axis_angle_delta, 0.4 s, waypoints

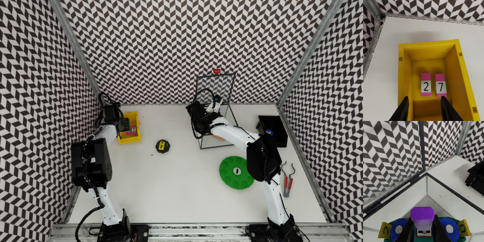R 508 -108 188, 75 -52 -40, -58 -81 -2, 21. L 500 385 109, 68 9 -72, 13 -99 0, 42. Camera -117 62 886, 63 1 -77, 0 -100 -1

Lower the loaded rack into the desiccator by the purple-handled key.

right position: -0.1 -0.3 0.3; rotation: -0.90 -0.24 -0.35 1.7; gripper: 0.5
left position: 0.0 0.0 0.0; rotation: -0.65 0.30 0.70 0.1; gripper: 4.2
